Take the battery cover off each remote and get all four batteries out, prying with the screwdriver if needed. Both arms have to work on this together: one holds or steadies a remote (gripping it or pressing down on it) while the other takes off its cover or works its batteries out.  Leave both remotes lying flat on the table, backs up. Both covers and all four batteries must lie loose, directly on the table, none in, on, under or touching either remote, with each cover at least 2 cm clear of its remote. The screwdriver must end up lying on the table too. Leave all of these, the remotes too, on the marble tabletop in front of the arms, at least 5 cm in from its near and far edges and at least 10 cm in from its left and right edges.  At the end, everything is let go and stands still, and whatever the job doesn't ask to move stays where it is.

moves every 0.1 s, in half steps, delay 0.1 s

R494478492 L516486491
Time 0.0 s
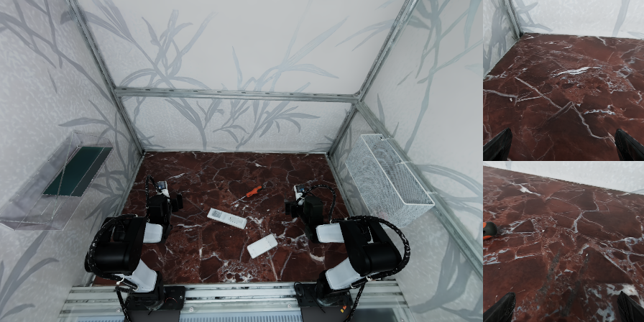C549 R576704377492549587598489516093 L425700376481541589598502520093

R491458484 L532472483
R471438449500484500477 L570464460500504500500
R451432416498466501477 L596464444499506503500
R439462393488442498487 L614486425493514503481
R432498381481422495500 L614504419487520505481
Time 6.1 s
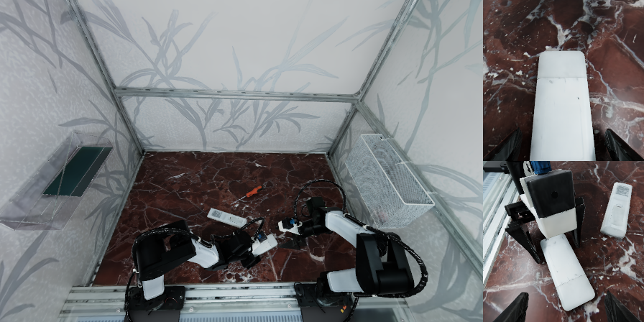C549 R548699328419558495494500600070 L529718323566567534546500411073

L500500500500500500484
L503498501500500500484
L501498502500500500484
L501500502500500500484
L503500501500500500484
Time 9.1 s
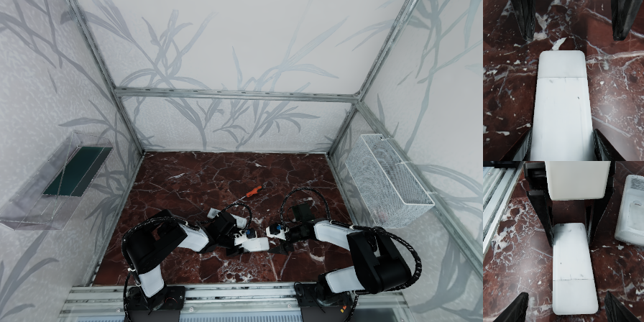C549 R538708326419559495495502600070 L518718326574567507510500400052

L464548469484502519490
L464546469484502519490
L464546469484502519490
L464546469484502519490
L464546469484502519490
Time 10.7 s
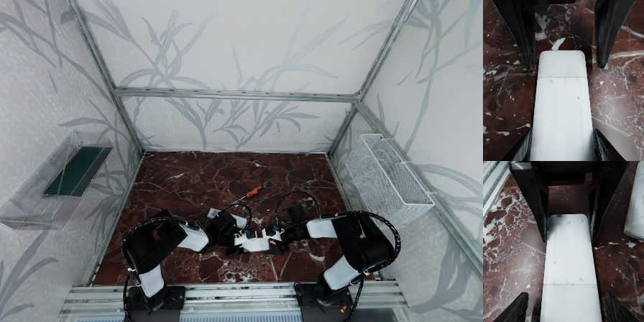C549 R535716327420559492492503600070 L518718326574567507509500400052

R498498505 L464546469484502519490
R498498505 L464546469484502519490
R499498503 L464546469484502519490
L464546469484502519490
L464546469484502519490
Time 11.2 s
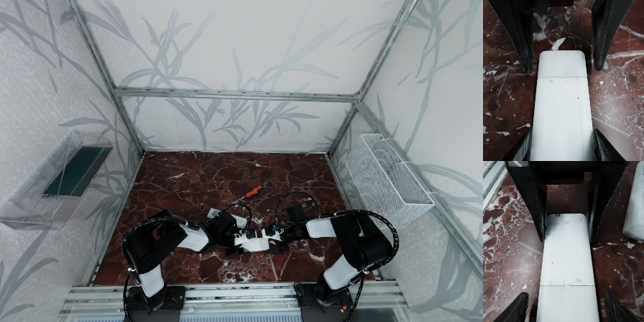C549 R535716327420559492491502600070 L518718326574567507509500400052

L464546469484500519490
L464546469484500519490
R499498503501498502492 L464546469484500519490
R499498503501500502492 L464546469482500520490
R499498503501500502485 L462548470482500520490
R499498503501500502485 L464546469484500519490
R501498502498500501485 L464546469484500519490
R500498500498500501485 L464546469484500519490
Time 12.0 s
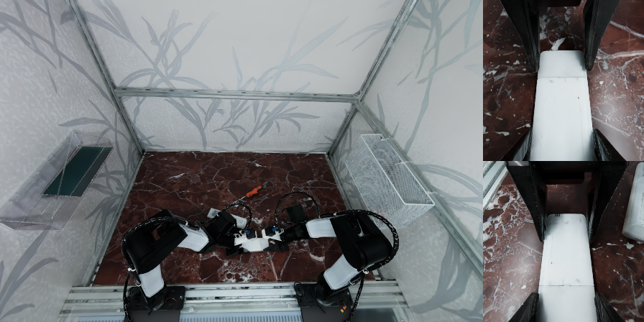C549 R535716328419559492491501600052 L518718326574567507509500400052

R500498500498500501492 L464546469482500520490
R500498500498500501492 L462548470482500520490
R509508501498504494492 L457552470484498524490
R518518501495506489490 L452558472483496527490
R528528499494510481490 L446562473482494529490
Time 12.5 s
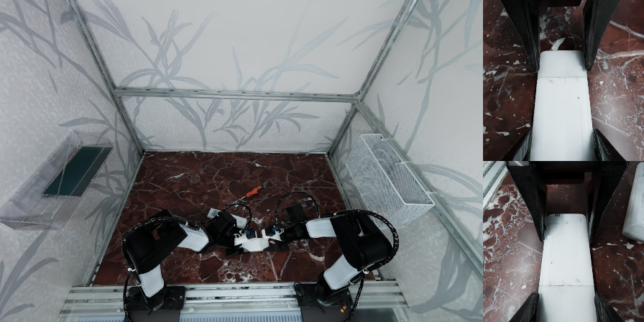C549 R535716328420559492491501600051 L518718326574567507509500400052

R537536500494514474490 L439566473481492532490
R545528503496510480490 L441566472481492532490
R555522503496508484490 L440566470481492532490
R562514503496504491490 L440566470481492532490
R564510504497504493490 L434568471479492534490
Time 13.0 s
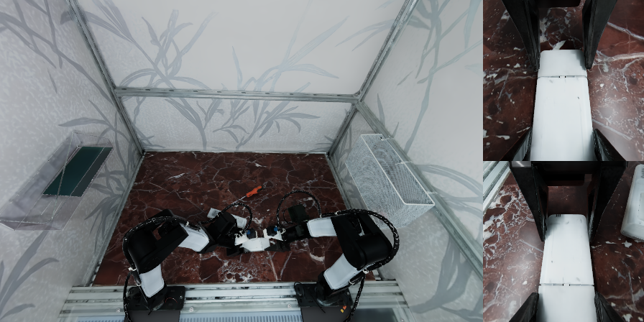C549 R537716328418557492490500600051 L520718326575566507509501400052

R557516503497504488490 L428572467478492537490
R558516498497504486490 L422578463477492538490
R554518495496504484490 L417582461475492540490
R554518495496504484490 L415584461474492541490
R552520494496504484490 L410590459472492544490
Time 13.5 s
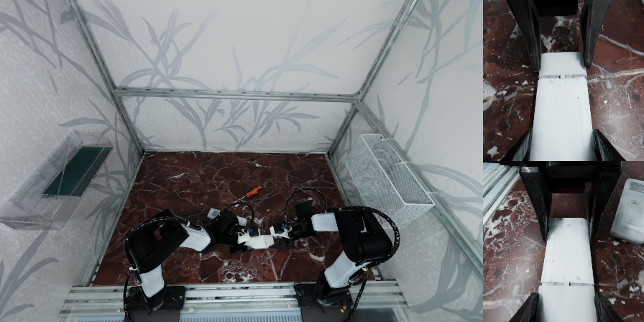C549 R541713330415551491488497599051 L523714328578562510509504400053

R547524494495504483490 L412590458472492544490
R542528492492506480490 L414590458472494544490
R540530492494506479490 L414590459474494541490
R538530493493508477490 L417590461474494541490
R539530495493508477490 L415590461474494541490
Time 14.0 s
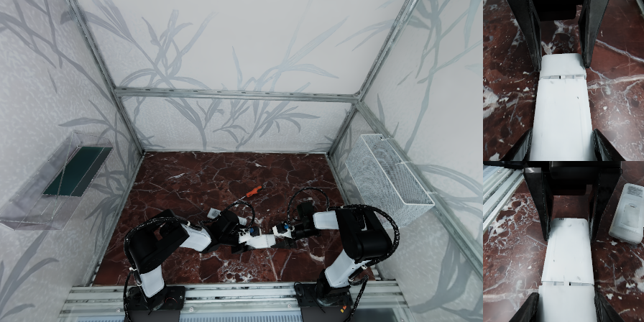C549 R542712329414549490487496599051 L524713328579560510508505400052

R537530496493508477490 L415590461474494541490
R537530496493508477490 L415590461474494543490
R537530496493508477490 L415590461474494543490
R537530496493508477490 L413590462474494543490
R537530496493508477490 L413590462474494543490
R537530496493508477490 L413590462474494543490
R535530496493508477490 L413590462474494543490
R542534502496508474490 L416590463474492543490
R546540507498510468490 L418588464475492540490
R551546514499512466490 L419588466475492540490
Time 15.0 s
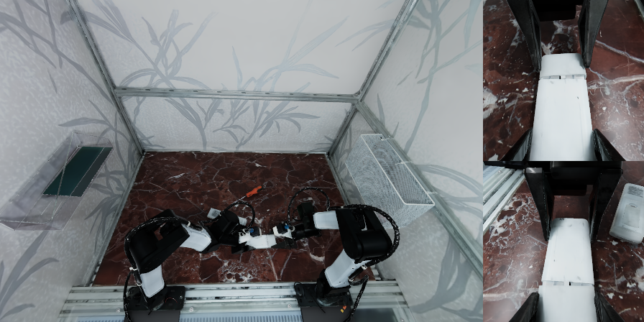C549 R542712329414549490487497599051 L525713328579560509508505400052

R555550519501512461490 L423586469475492540490
R555550519502512462490 L425584470477492540490
R554548517502512462490 L425584470477490540490
R553548517502512462490 L425584470477490540490
R552548516500512463490 L426582472477490538490
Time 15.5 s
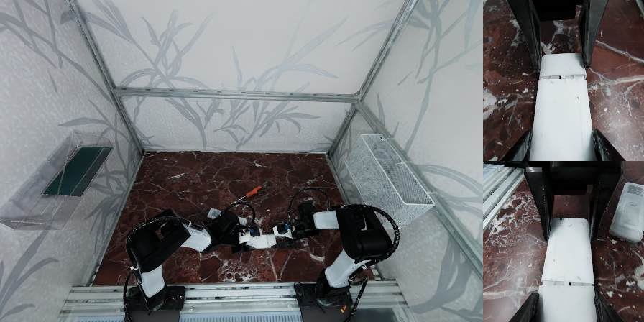C549 R543712329414550491487496599051 L525714328579560510508505400052

R545540510498510468490 L426582472477490538490
R539534501496510474490 L425582470477490538490
R535530496493508477490 L425580470477490538490
R532526493492508480490 L425580470477490538490
R532526493492508480490 L420584468475492540490
R532526493492508480490 L417586465474492541490
R533526495492508480490 L411588461472492544490
R533526495492508480490 L407590458472494544490
R533528495492508480490 L407590458471494544490
R533528495491508478490 L408588460472494544490
R533528495491508478490 L411586461472494544490
R533528495491508478490 L410588459472494544490
R533526495492508480490 L411586461472494544490
R533526495492508480490 L408588460472494544490
R533526495492508480490 L411586461472494544490
R533528495492508480490 L409588462472494544490
R533528495493508477490 L411586461472494544490
R533528497493508477490 L408588460472494544490
R542536502493510473490 L411588461474492543490
R551542507495512467490 L414586464474492543490
R558550511497514460490 L417584467476492542490
R568556518499516455490 L418584469475492540490
R576564521501516450490 L418586469475492540490
R586572525503518443490 L420586468475490540490
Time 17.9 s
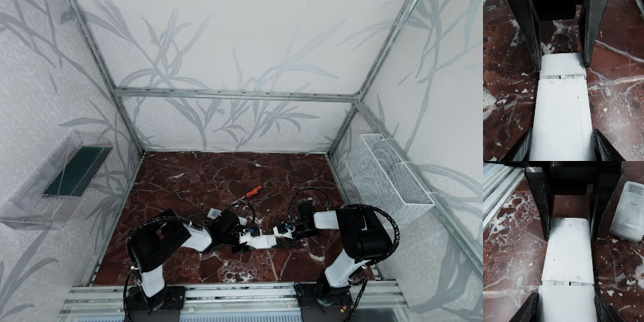C549 R543712329414550491487496599051 L525714328580560510508505400052

R583570524503518443490 L423582469477490540490
R581570523501516444490 L423582471477490540490
R577570520501516444490 L423582471477492538490
R564558515501512454490 L432572472479494532490
R526524500498502479490 L454552471482498525490
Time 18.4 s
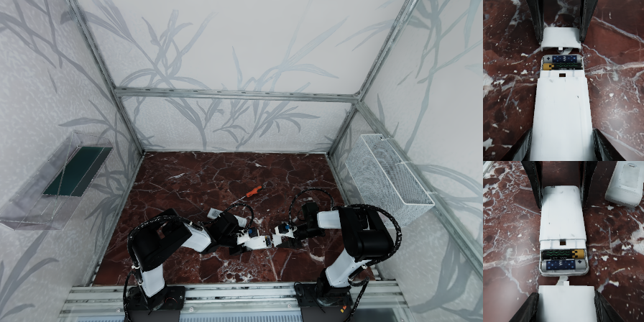C549 R550718332422562496493497600051 L521718328575565511512503401052

R510514494497500488490 L454552471485498526490
R502506488498498494490 L454552471485498526490
R493500483496496500490 L454552471485498526490
R488494481495496504490 L454552471485498526490
R483490479492494507490 L454552471485498526490
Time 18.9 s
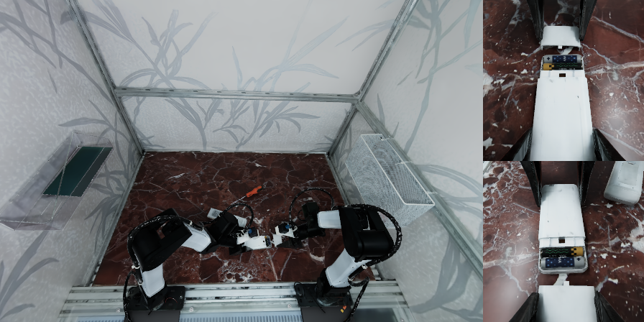C549 R550718332422562496493498600051 L521718328575565511512503401052

R480486478492494512490 L454552473485498526490
R485486480492496512490 L454552471485498526490
R489488483493498509490 L450554468483500527490
R491492484493500505490 L444554464482500529490
R494494485493500505490 L441556461480500530490
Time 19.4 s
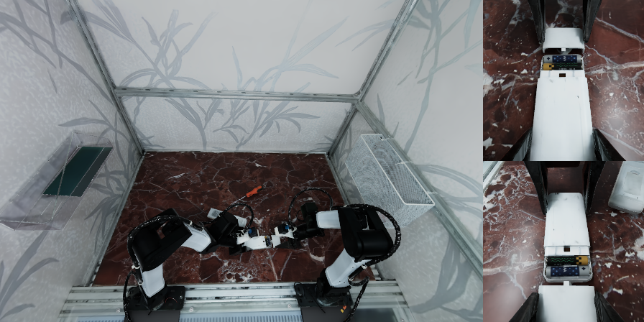C549 R548717331420560494491498600051 L521718328575565511512503401052

R494494485493500505490 L435556457478502531490
R495494487493500505490 L435558457478502531490
R495496487494500502490 L438558459480502530490
R497498486 L443556461480500530490
R498498490 L445556460482500529490
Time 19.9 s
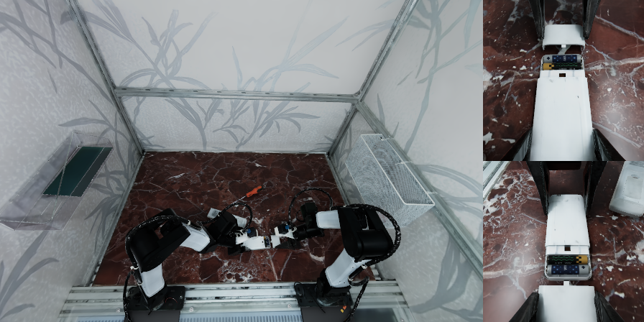C549 R547716330419559493490499600051 L520718328575565510511502401052

R500498496 L445556460482500529490
L445556460482500529490
L445556462482500529490
L445556462482500529490
L445556462480500530490
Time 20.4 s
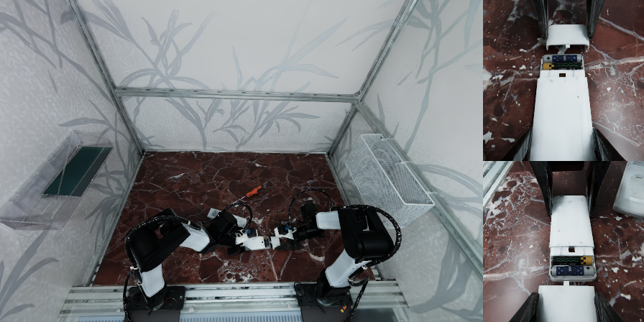C549 R547716329419558492491500600051 L520718328575566510511502401052

L445556462480500530490
R500488515 L445556462482500529490
R498476531 L445556462482500529490
R496474569 L445556462482500529490
R493480598 L445556462482500529490
R493498598 L445556462482500529490
R494514580 L445556462482500529490
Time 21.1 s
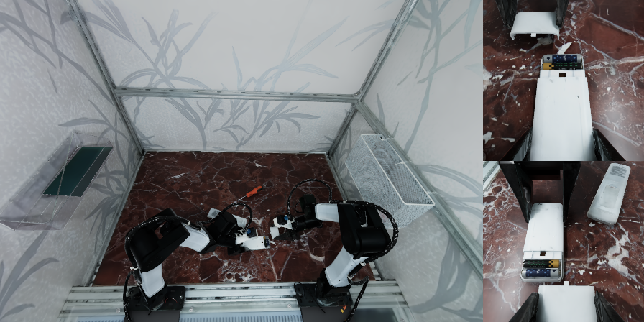C549 R547712340419558494491498600051 L520718328575566510511502401052

R497522555494500500490 L445556462482500529490
R496524543 L445556462480500530490
R498526527 L445556462480500530490
R498524520 L445556462482500529490
R499520513 L445556462482500529490
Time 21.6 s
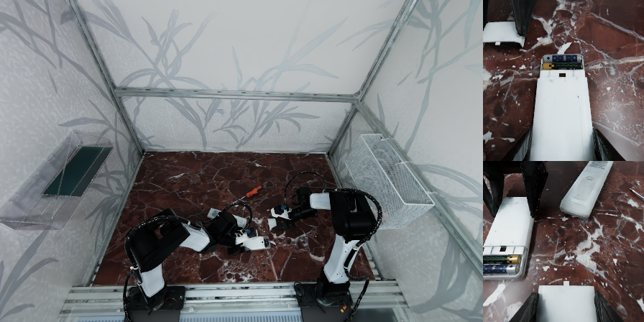C549 R546715350419558492491501600051 L520718328575566510511502401052

R498516516 L445556462482500529490
R498512516 L445556462482500529490
R498510516 L445556462480500530490
R500508515 L445556462480500530490
R499508513 L445556462482500529490
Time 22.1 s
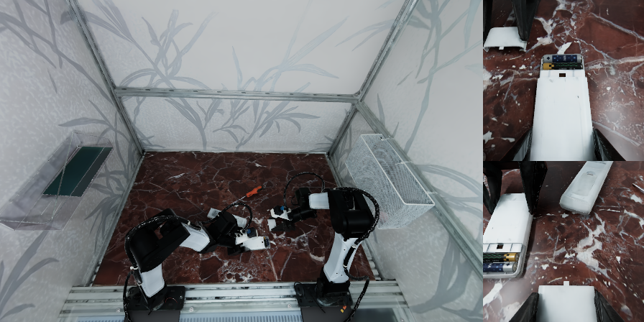C549 R546717350419558491491502600051 L520718328575566510511502401052

R499506513 L445556462482500529490
R499506513 L445556462482500529490
R498506512 L445556462480500530490
R499502509 L445556462480500530490
R500500504 L445556462482500529490
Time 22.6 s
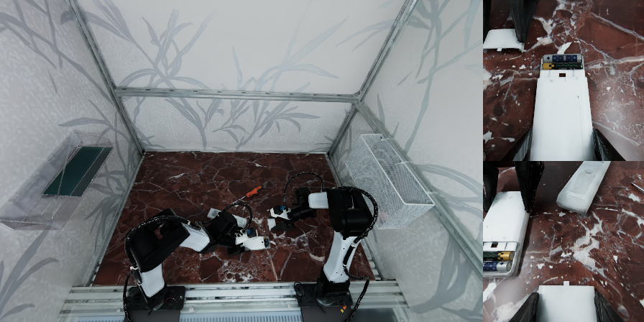C549 R546718351419558492491501600051 L520718328575566510511502401052

L445556462482500529490
L445556462482500529490
L447556461482500529490
L445556462482500529490
R500500500500500500514 L445556462480500530490
R500500500500500500511 L445556462482500529490
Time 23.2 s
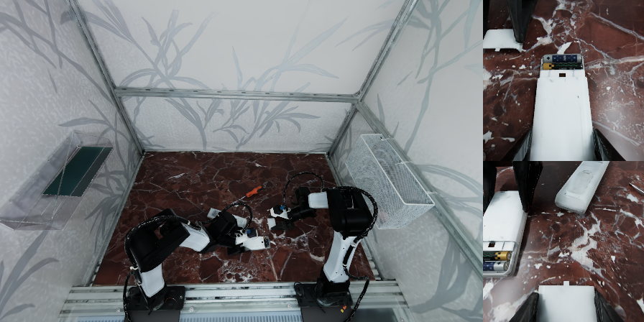C549 R546718351419558492491500600052 L520718328575566510511502401052

R500500500500500500508 L445556462482500529490
L445556462480500530490
L445556462480500530490
L445556462482500529490
R500484500 L445556462482500529490
R500468500 L447556461482500529490
R496450491 L445556462480500530490
R494434479500498504500 L445556462480500530490
